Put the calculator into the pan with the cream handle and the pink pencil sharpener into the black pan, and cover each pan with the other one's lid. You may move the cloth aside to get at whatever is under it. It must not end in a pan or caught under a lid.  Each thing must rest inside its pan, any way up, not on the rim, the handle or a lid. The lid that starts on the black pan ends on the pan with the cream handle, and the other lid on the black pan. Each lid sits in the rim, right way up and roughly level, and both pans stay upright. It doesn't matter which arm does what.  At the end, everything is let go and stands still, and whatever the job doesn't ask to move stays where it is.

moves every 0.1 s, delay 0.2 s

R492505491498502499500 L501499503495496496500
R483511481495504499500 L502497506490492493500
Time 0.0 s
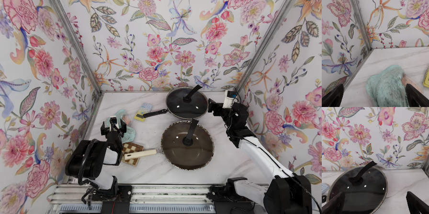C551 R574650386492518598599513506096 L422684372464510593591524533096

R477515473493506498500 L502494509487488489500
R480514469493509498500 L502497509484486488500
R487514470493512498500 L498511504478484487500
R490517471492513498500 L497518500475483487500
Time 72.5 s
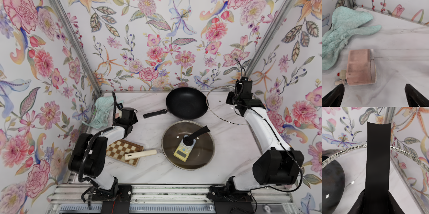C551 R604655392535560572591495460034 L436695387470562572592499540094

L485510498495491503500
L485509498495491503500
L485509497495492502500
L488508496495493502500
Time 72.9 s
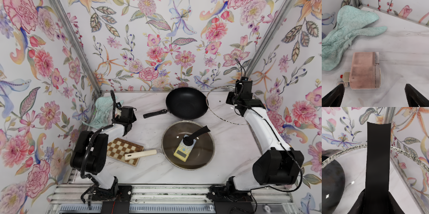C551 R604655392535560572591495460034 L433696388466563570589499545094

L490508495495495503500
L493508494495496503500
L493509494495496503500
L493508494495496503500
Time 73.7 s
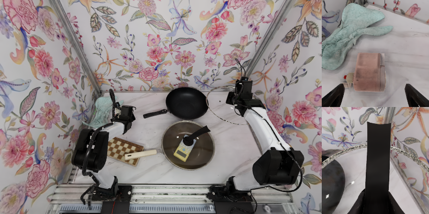C551 R604655392535560572591495460034 L430697388462565566587501549094

L500503498
L500502499
hold
hold
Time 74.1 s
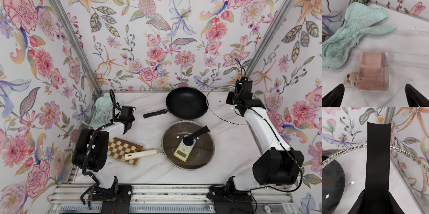C551 R604655392535560572591495460034 L429698388460565565586503551094

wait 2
L498503503
L494506507500502500500
L491508511500503500500
L490507514500505499500
L493505516501507499500
L495503519502508499500
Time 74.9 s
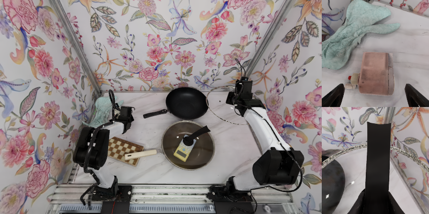C551 R604655392535560572591495460034 L426701388459566563586505552094

L499499517503507499500
L503495514503506499500
L502497518504505499500
L499501522504504499500
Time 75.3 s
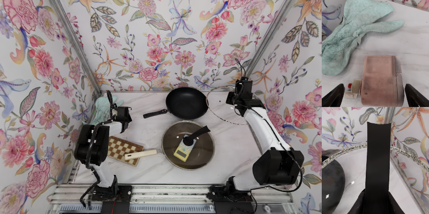C551 R604655392535560572591495460034 L423704390461567563587505549094

L495506526504503499500
L494508526503503499500
L495504526504503499500
L497501524505503499500
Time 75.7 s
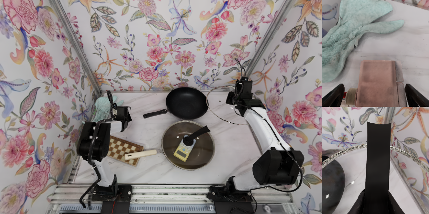C551 R604655392535560572591495460034 L422708394461568563587505548094

L498499523505504499500
L497500522504504499500
L499498518504503499500
L501495514504503499500
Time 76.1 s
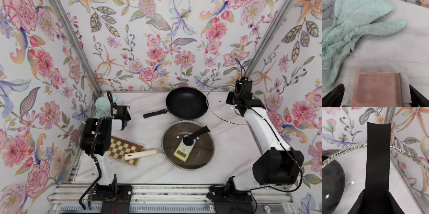C551 R604655392535560572591495460034 L420712399461567563587505548094

L503493511504503500500
L503493510504503500500
L503493509503503500460
L503494509503503499460
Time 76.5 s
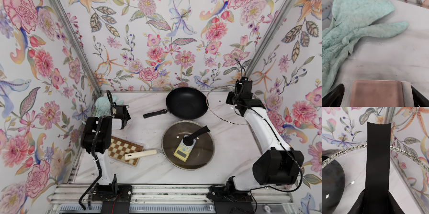C551 R604655392535560572591495460034 L419712400461567563587505548094

L502495507502503499460
L502496506502502500460
L501496504502501500460
L500496504502500500460
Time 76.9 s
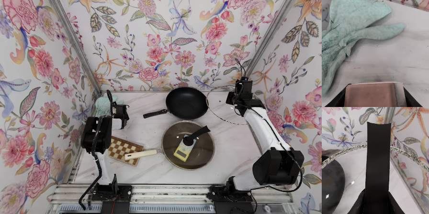C551 R604655392535560572591495460034 L419712402463566565588504546069

L500490503
L499483503
L499472501
L499462499
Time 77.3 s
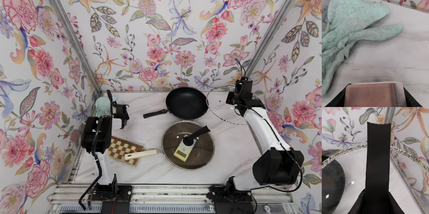C551 R604655392535560572591495460034 L420711403464566566589503546069

L499451497
L498443498
L499457497
L498475494
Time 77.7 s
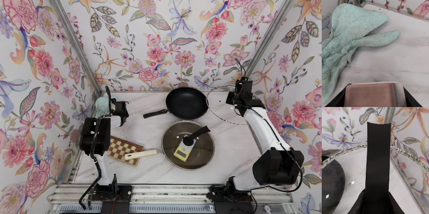C551 R604655392535560572591495460034 L420704404464566566589503546069

L498492491
L498497491497500500490
L499494493
L499492494
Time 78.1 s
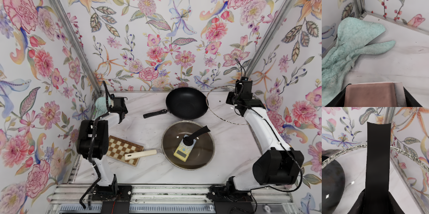C551 R604655392535560572591495460034 L420697405464565567589502546069

L499491495
L499491497
L499495498
L500501498
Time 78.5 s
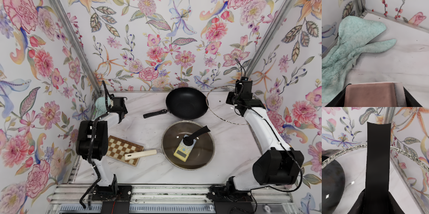C551 R604655392535560572591495460034 L420695404464566566589503545069

L500504498
L500504498
L500504498
L500503499
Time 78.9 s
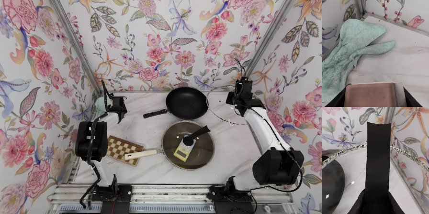C551 R604655392535560572591495460034 L420694403464565567589502546069

hold
hold
hold
L512492503501503501490
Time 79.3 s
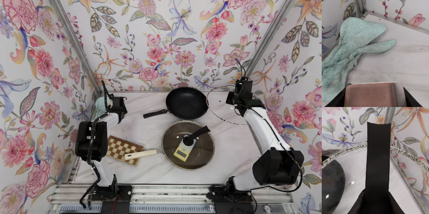C551 R604655392535560572591495460034 L420695403464566566589503546069

L524485504501507501490
L535477506502510501490
L542469508503512501490
L543462511505513500490
L541460512505513500490
L541463511505512500490
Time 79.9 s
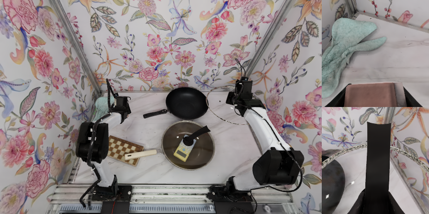C551 R604655392535560572591495460034 L428692403469566569593504538069

L542465510504513500490
L544467509504513500490
L544467508503513500490
L544468508504513500490
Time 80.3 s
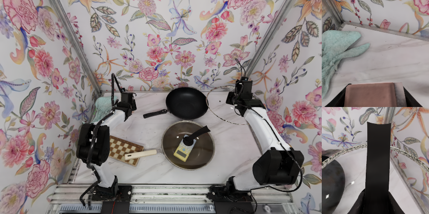C551 R604655392535560572591495460034 L440683406478563574596503526069

L545469509504513500490
L546473509504514499490
L548476509504514499490
L549481509503514499490
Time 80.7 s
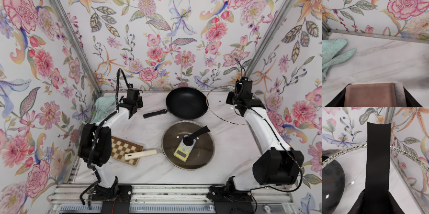C551 R604655392535560572591495460034 L453676408487561578599503514069

L550487510502514500490
L551494511502514500490
L551501511501514501490
L552505510501513500490
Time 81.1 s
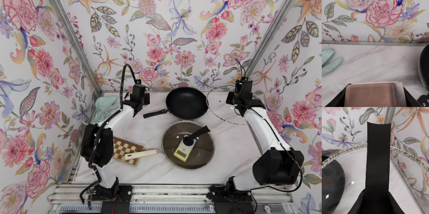C551 R604655392535560572591495460034 L466668410499557582600502501069

L553503511502513500490
L553500512503513499490
L554499513503514499490
L554499513504514498490
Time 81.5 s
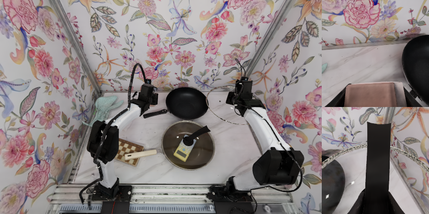C551 R604655392535560572591495460034 L480670411508558581599503488069

L554501512504514498490
L555503511504514498490
L555503512504514498490
L556503512505514497490
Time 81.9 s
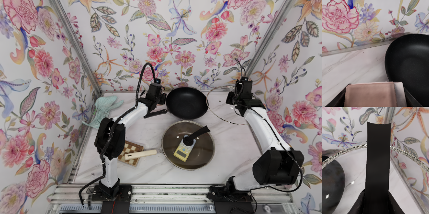C551 R604655392535560572591495460034 L494670413518557580597503476069

L556503512505514497490
L556504511505514497490
L556505511505514497490
L556507509505514496490
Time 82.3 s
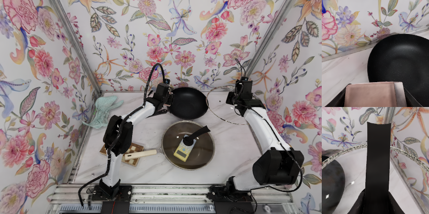C551 R604655392535560572591495460034 L508673416529555578593503464069

L555508509504515496490
L555509508504515497490
L555509509504515497490
L552516507504513497490
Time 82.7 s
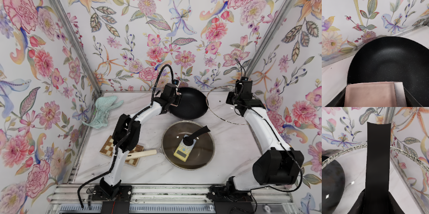C551 R604655392535560572591495460034 L522676418539553575588502453069

L549524506503513498490
L540535505502510499490
L533541507502508498490
L525540508502505498490
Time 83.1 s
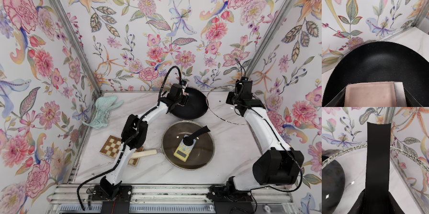C551 R604655392535560572591495460034 L535680421548550572583502444069

L521533508503504497490
L519523508504503496490
L518515507504503496490
L517509507505503495490
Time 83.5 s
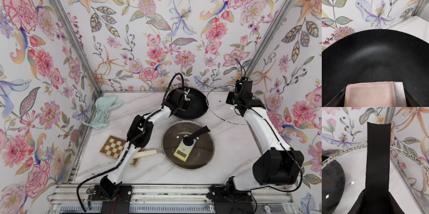C551 R604655392535560572591495460034 L539695423549553569581503441069

L516508506505503496490
L515507504504503496490
L514508503503503497490
L514509503503503497490
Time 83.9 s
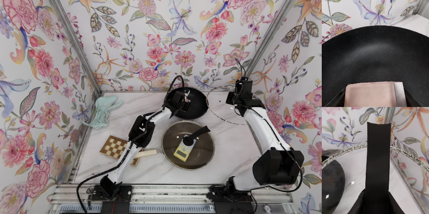C551 R604655392535560572591495460034 L540699424550552570581503441069

L514509503503502497490
L514510503503502497490
L513510502503502497490
L513507501503502497490
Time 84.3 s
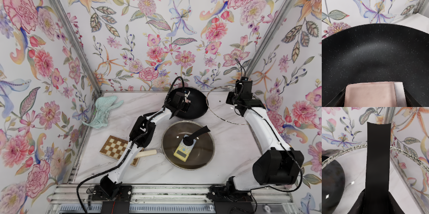C551 R604655392535560572591495460034 L541701425550551570580503441069

L512504501503503497490
L512503500503503497490
L512504500502503497490
L511504500502502498490
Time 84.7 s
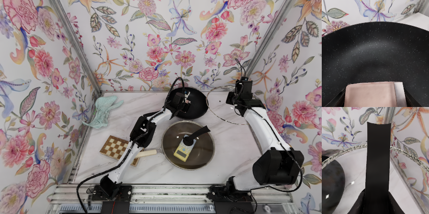C551 R604655392535560572591495460034 L541703425550551570580503441069

L511505500502502498490
L510504499501502498490
L508502499
L505498500
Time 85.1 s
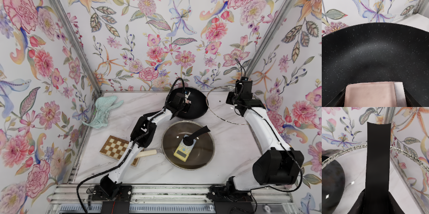C551 R604655392535560572591495460034 L543704425551550570580502440069

L502495501
L500496502
L499498501
hold
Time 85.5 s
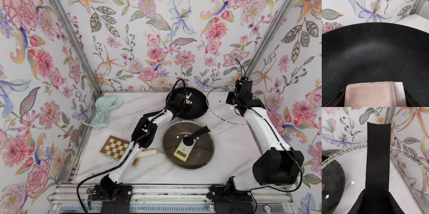C551 R604655392535560572591495460034 L545704425553549570579502439069

hold
hold
hold
L499500500500500500527
L499500500500500500527
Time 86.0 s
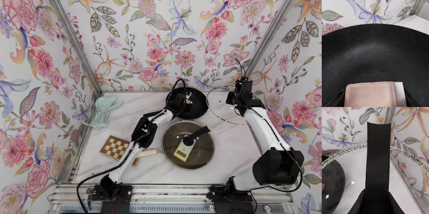C551 R604655392535560572591495460034 L545704425553548570579502439069

L499501499500500500523
L499503498
L499503498
L499504498
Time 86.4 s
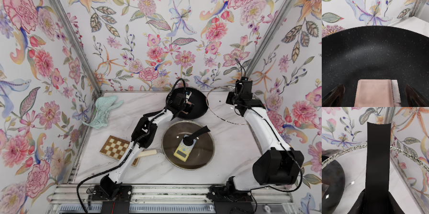C551 R604655392535560572591495460034 L545703426553547570579502439094

L498504498
L498504498
L498504498
L499503498
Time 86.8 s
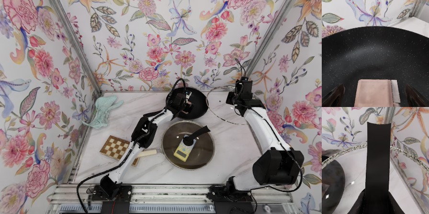C551 R604655392535560572591495460034 L545703426553547570579502439094

L498487499
L497471499
L491459499
L487445498501501500500
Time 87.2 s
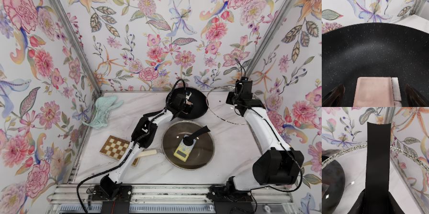C551 R604655392535560572591495460034 L544705425553549569579502439094

L479438498502502499500
L470444499
R489504506 L462457499501502500500
R478509513501499500490 L460469499499502502500
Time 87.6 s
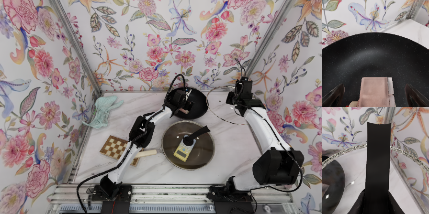C551 R604655392535560572591495460034 L542693423554549568578501438094

R469513518 L462474497499503502500
R465518523 L465472495500504502500
R468519525 L466468493500505501500
R472517525502504500490 L466465493501505501500
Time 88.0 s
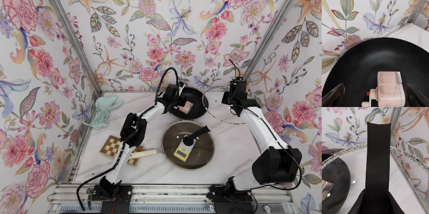C551 R596657394533560573593495463034 L530684423554550568578501437094

R474511524504505499490 L465464494501504501500
R475504525506506499490 L464466493500504501500
R474501526507506499490 L464469492500504501500
R474500526507506500490 L464471491499505502500
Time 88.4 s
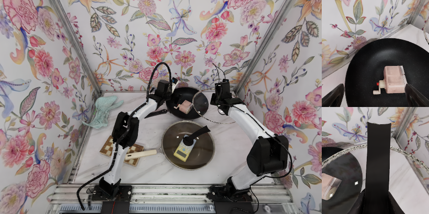C551 R584666400531562572594494465034 L519674422556550566576501435094

R474503525506505499490 L465472491499505502500
R475507523505505499490 L465471491499505502500
R475509522504506498490 L465471490499505502500
R475510522504506498490 L465470489499505502500
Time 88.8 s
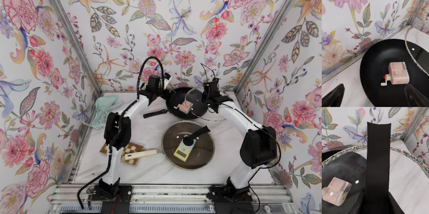C551 R574668407530560574594495465034 L508666422557551565575501433094

R474509522504506498490 L465468489499505501500
R474508521504506498490 L466465489500505501500
R475508521504506498490 L467462490501505501500
R476508520503506498490 L467460489501506501500
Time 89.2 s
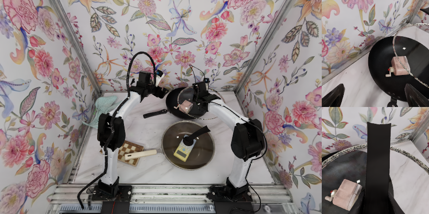C551 R563673414530559575594496466034 L497660420558553562573500432094

R487505513503506498490 L478469490501505501500
R490506511502506497490 L479472489501505500500
R492506509501507496490 L482477488500505501500
R492506511501507496490 L481476489500504500500
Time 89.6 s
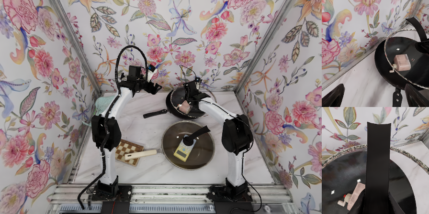C551 R552676420529557577594498467034 L487652420559553561571501430094

R496506506500506496490 L484477492501503500500
R498508501499506495490 L486480492501503500500
R500508501498506495490 L489482492501503500500
R500507503499506495490 L489481493501503500500
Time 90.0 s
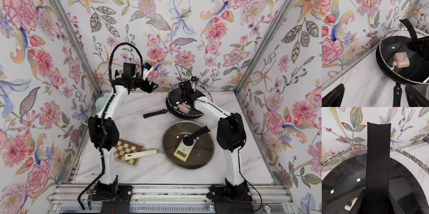C551 R547677424529555578594500466034 L482648419560554559570500429094

R500507502499506495490 L489481494
R501507500498505495490 L489483494
R501507500498505495490 L490487495
R501507500498505495490 L490489495
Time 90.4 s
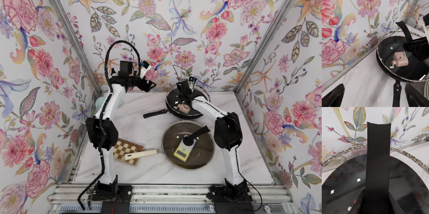C551 R545679426529555578594500465034 L479644418561554558569500428094

R502507499498506494490 L491488495501502500500
R505506498498506494490 L493490496
R507506496498506494490 L495493496
R509505495498506494490 L497493497
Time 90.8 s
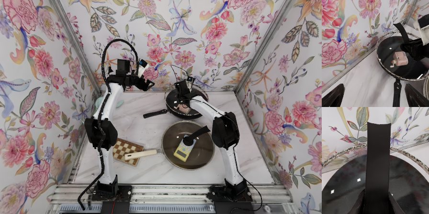C551 R542679428529555579594500465034 L477643417561554558569500427094

R510504496498506494490 L497492498
R510504496498506495490 L497492498
R510504496498505495490 L497492498
R509504496498505495490 L498495499
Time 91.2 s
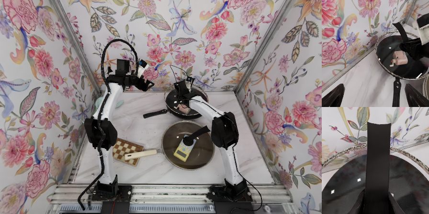C551 R542680428529555578594500465034 L477643417561554558568500427094

R507504497499504496490 L499497499
R504503498499502497490
R502501499
hold
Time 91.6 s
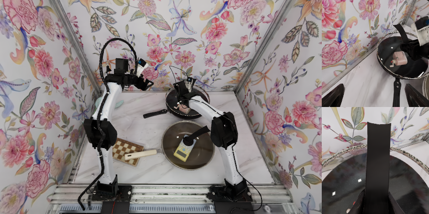C551 R544681427534555576592496461034 L476641416562553558568501426094

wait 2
R500505502
R501510504499500501490
R501514505
R501518506
R501518505
